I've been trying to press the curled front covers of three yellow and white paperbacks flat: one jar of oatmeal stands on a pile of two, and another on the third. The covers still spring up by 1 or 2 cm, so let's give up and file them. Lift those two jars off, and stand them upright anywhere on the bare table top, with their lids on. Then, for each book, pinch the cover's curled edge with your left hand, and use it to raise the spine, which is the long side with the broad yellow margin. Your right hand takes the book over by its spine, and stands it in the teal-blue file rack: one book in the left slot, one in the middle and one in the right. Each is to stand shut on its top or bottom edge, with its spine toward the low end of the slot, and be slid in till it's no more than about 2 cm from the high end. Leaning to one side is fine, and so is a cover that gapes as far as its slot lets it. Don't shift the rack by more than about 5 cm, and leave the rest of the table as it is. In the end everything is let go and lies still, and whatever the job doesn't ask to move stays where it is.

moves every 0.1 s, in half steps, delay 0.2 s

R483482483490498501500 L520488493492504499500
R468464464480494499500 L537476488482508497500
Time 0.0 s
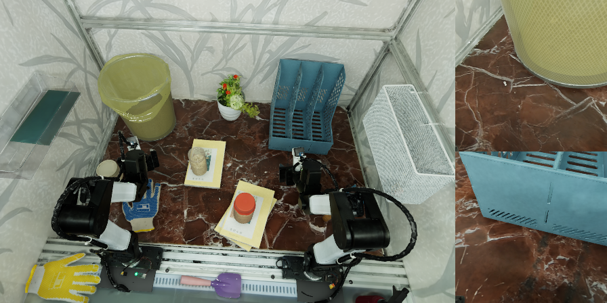C557 R566721378495550586599492511094 L412717387471545584595507530094

R455444451474492500500 L551462483476510496500
R464448466480496501500 L539460489482506495500
R471464456472498500500 L539474479474506496500
R472480442462498499500 L542488465464506496500
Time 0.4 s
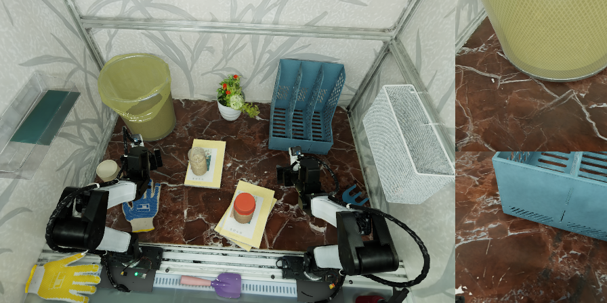C557 R561714374490555583598492516094 L418713386476550583597507524094

R466462434460494497500 L552474463462508497500
R475458450472496498500 L540470469474504496500
R478460445470496498500 L538472463472504496500
R478468433466496496500 L541478457466504496500
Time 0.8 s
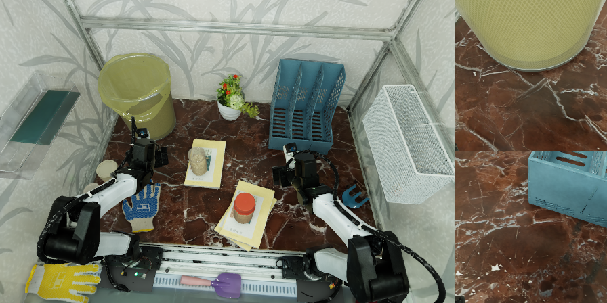C557 R555707368487565575597494522094 L427708384482560578598507518094

R467454426466492494500 L553466456464506496500
R476454441476494496500 L544466465474506496500
R480456437474494496500 L541474459472504498500
R479462429472494494500 L543486453466506498500
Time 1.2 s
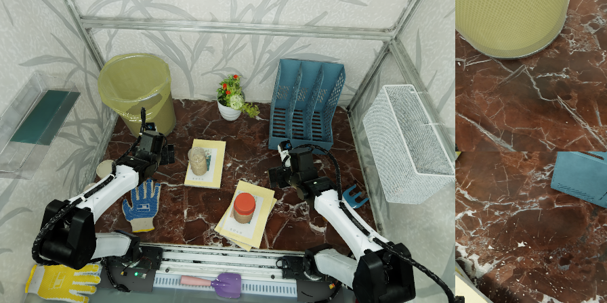C557 R549701360484575564596496528094 L435702381487570571599507512094

R469452422469490492500 L555474454462508499500
R478458437478494493500 L544478463470506498500
R482466433475494492500 L541486459468504498500
R481476425471494490500 L543492453464504500500
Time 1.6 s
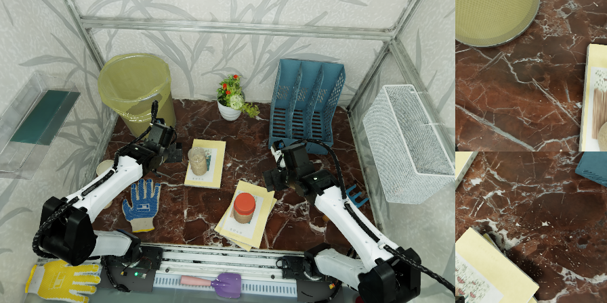C557 R543694352481582554594498535094 L445697377492578562600506505094

R468470418469490488500 L557486456462506499500
R480474435475494492500 L544486463470506498500
R479484431475496490500 L540492461470504498500
R477492425475494488500 L541500459466506500500
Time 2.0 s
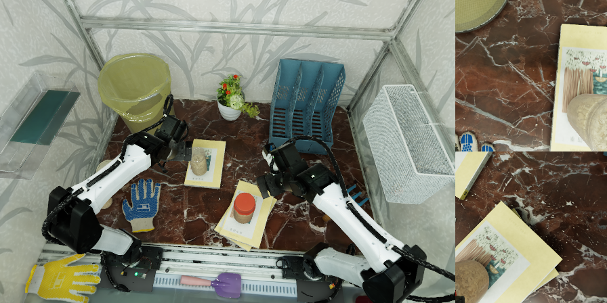C557 R536689343480588543590499543094 L454694374496586552600504500094

R465490418475490486500 L554498464466506500500
R478488435479494487500 L546498467470506500500
R486494447483498489500 L534504468472504500500
R491498454485500489500 L522508470474502502500
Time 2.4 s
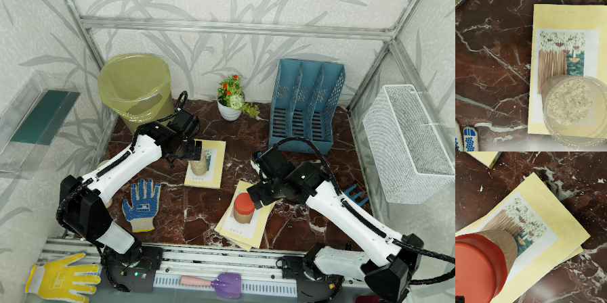C557 R529688332482594530587501550094 L463693371500591541600502494094

R487500457487498491500 L522510476478502501500
R488496465491500493500 L519508481480502501500
R492494470494500494500 L517506481482504501500
R494492476494500494500 L513502483486502501500
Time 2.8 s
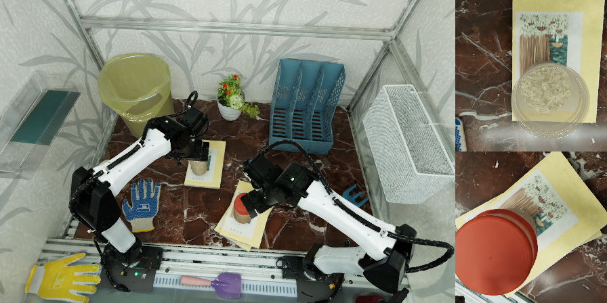C557 R525689325485596522585501553094 L469694369502595531600501492094

R497492480496502494500 L511500485488502501500
R497492482496500494500 L509500485488502503500
R497492480496500496500 L509500487488502503500
R497490482496500496500 L509502487488500503500
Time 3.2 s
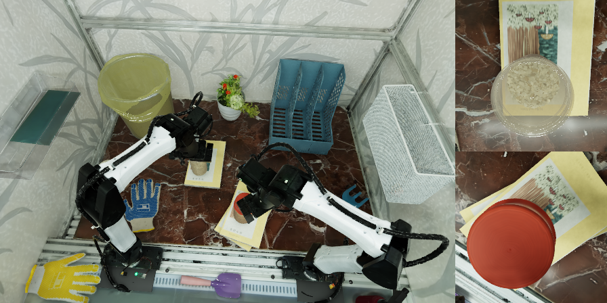C557 R523690322487597519584501554094 L472695368503596527599499490094

R499490486 L505502486490500503500
R501490490 L499500486492500503500
R503490492 L497496488492500503500
R503490492 L495496490494498502500
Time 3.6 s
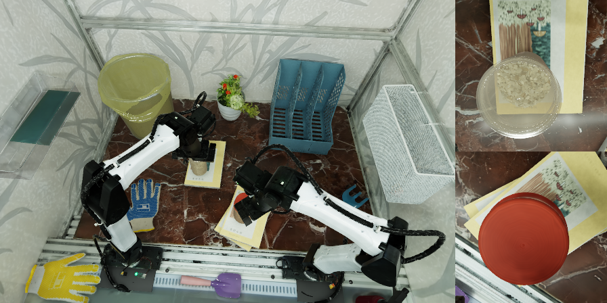C557 R522690320488598518583500555094 L474695368504597524599499489094

R504490494 L495496490494498504500
R504492496 L493498490494498504500
R504494496 L493498492
R504498498 L496500494
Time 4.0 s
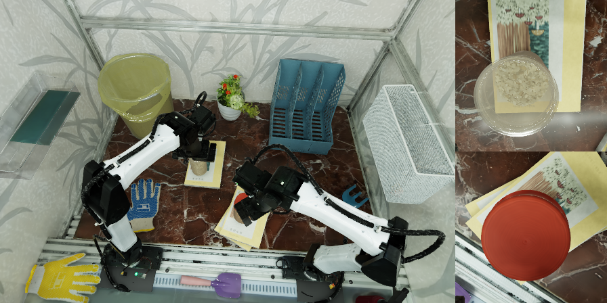C557 R522689320488598517584500555094 L474695367504597523599498489094

L496500496
hold
hold
hold
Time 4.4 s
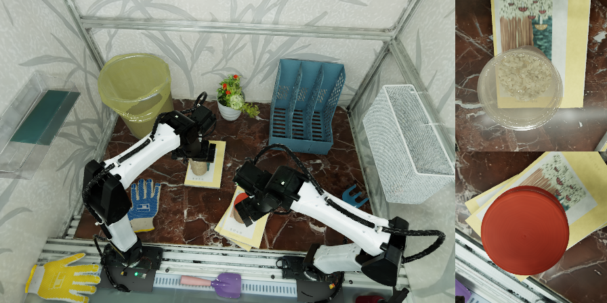C557 R522689319489598517584500554094 L473695366503598521599500490094

hold
R486504507 L494506506
R475510510 L485512513
R467534522 L490538525
R464556532 L492564537
R474548528 L496562528
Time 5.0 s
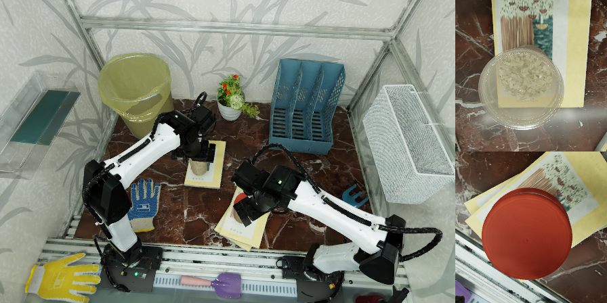C557 R521690320490598516584500555094 L473695367503598521599500490094

R480562527 L500570530
R478570532 L502572532
R480574531 L502570532
R480570527 L502572530
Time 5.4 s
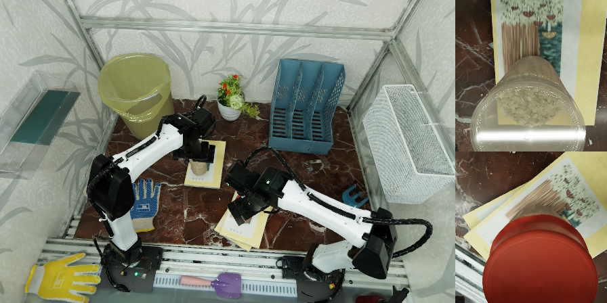C557 R517698323490598516584500554094 L472704371501598520600501490094

R480560525504498504500 L502564526
R485544521504498506500 L501546520
R491534517 L499534514
R495520512 L499522508
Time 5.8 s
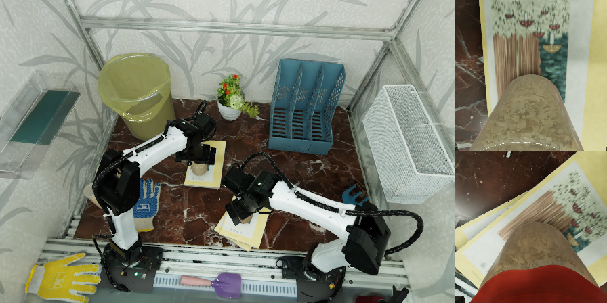C557 R515708325491598516584499554094 L473714374501598520600501490094

R496514506 L496516504
R500514504500498500466 L494516500500502500460
R502514502500498498466 L492516499498502500460
R504514502500498498483 L492516497498502502476
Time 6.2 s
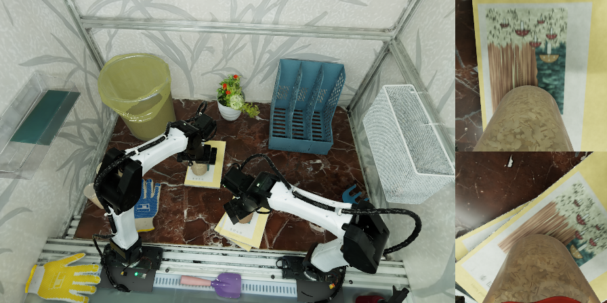C557 R514709327488598518584500554086 L474715376503598522600500490085

R504514500498498498490 L492516497498502500489
R504514500498498498490 L492516497498502500489
R504514500498498498490 L492514497498502500489
R504474500 L492474497
